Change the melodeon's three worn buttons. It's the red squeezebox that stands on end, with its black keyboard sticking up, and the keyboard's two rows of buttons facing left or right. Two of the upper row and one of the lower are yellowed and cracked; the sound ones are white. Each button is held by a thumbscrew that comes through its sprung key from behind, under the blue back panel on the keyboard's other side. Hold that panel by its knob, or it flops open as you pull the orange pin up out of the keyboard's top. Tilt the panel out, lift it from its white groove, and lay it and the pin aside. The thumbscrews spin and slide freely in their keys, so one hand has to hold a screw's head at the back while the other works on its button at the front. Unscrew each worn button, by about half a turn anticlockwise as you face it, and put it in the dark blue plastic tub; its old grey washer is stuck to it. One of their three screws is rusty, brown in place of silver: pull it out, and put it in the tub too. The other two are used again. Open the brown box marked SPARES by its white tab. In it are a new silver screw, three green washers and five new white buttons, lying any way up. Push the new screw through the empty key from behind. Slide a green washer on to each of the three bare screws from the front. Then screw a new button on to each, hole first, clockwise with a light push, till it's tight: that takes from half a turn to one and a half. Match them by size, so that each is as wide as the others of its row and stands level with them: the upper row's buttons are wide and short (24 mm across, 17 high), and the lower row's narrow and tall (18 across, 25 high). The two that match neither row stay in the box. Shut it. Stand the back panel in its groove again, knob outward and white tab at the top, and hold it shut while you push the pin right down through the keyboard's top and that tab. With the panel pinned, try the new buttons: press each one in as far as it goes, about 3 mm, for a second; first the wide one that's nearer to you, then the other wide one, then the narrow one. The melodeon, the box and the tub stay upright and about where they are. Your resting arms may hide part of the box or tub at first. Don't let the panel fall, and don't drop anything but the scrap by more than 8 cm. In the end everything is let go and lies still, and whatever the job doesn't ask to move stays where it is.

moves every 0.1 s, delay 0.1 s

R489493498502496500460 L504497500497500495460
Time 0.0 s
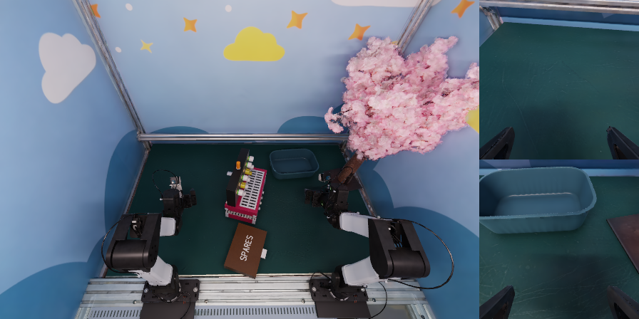C549 R592710385496556583600502504094 L434711387495546588600495508095

R478485496503492501460 L509494500493500491460
R468477495505487501465 L512489501491500487464
R461471494506484502485 L515483504491500484484
R463475494505484501492 L516487501490500484492
R461477494505483501500 L517494497487500483500
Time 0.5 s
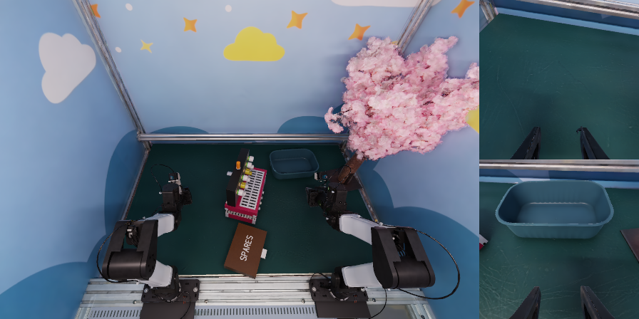C549 R584704384486552584599503514041 L436707388499552585599486510041

R459476495505482501500 L518495495486500483500
R460473497506482501500 L518493496487500483500
R458468499507481501500 L519489497487500482500
R457464500508480502500 L519488497487500482500
R460466500508481502500 L518488496488500483500
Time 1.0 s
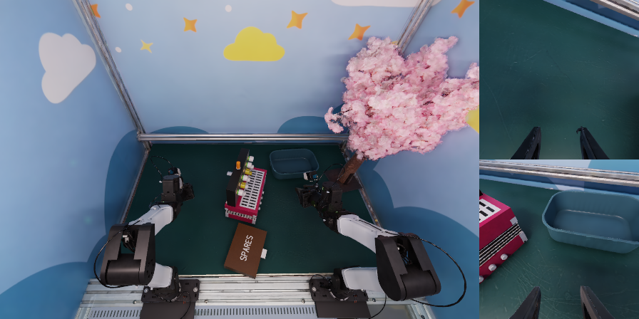C549 R568697383465548581593504537041 L442705388510564576594468514041

R459467500508480502500 L518489495488500482500
R457468499508479502500 L519489494487500481500
R460470500507481502500 L517489496488500483500
R459472500506480502500 L518488497487500482500
R458475500505478501500 L519491496485500482500
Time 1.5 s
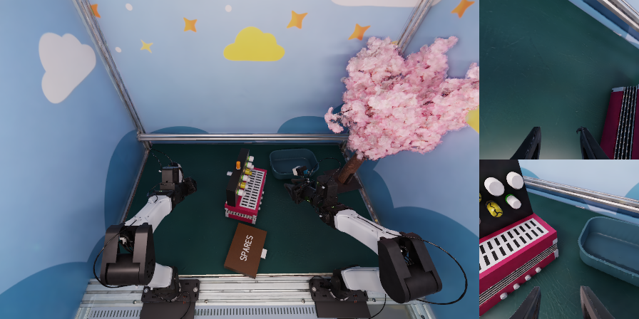C549 R553688383447540574582504557041 L448699388524569568586452518041

R463479500504480501500 L517495495486500484500
R461477499505479502500 L517493494485500483500
R459476498505478502500 L518492494484500481500
R464478498504480502500 L515492496486500483500
R463475498504479502500 L515490495486500482500
